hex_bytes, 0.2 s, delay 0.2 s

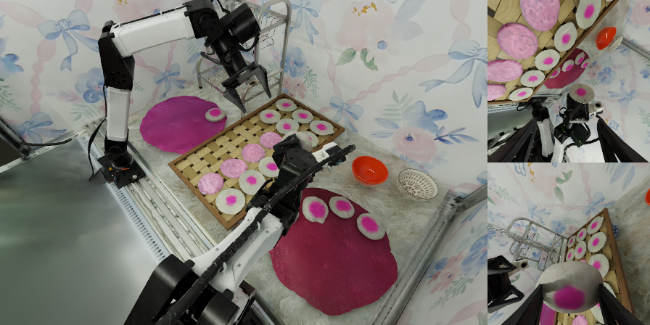R 139 452 403, 29 21 93, 47 82 -33, 67. L 32 397 528, 51 70 -50, 83 -55 9, 78. Camera 672, 0 79 62, 100 0 0

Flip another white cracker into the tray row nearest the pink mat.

6C47B980086072E83A6C77AF80885B8297BD7DF255
